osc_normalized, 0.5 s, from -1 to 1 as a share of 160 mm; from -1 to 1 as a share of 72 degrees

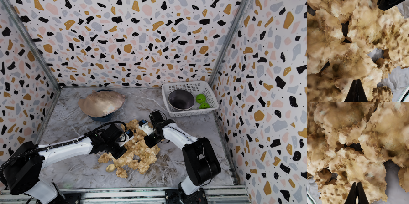R 266 -122 74, 8 42 -91, 65 -71 -27, 0. L 222 6 76, 15 -41 -90, -77 -62 15, 0. Camera -130 -106 930, 63 -6 -78, -5 -100 4

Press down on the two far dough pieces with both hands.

[0.590, 0.060, 0.126, -0.011, 0.008, -0.134, 1.00, 0.576, 0.028, 0.130, 0.002, 0.083, 0.069, 1.00]
